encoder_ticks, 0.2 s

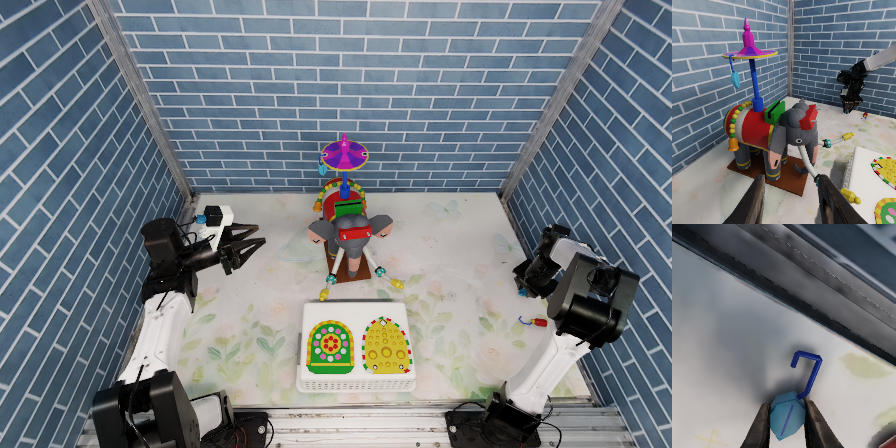R joints -28 117 81 -48 5 30, 346 -511 16, 6 -13 -99, -86 -51 1, 23. L joints 16 70 48 10 75 12, 327 227 302, 49 -87 -6, -87 -49 0, 39. Camera -123 63 882, 64 -2 -77, -1 -100 1
1730,3378,2970,1506,2103,2388,23,2227,2849,2595,2160,2906,2183,39

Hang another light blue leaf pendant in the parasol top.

1774,3282,2961,1522,2086,2338,18,2227,2849,2595,2160,2906,2183,39
